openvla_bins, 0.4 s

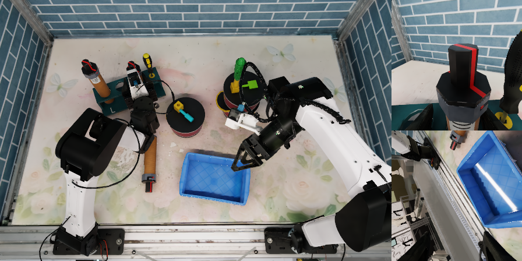R 112 82 666, -62 63 46, 49 -14 86, 63. L -204 -173 893, -35 -85 39, 94 -32 14, 59. Camera 845, -1 -37 -93

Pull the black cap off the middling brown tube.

128 128 128 127 128 128 170 135 153 104 127 128 127 162
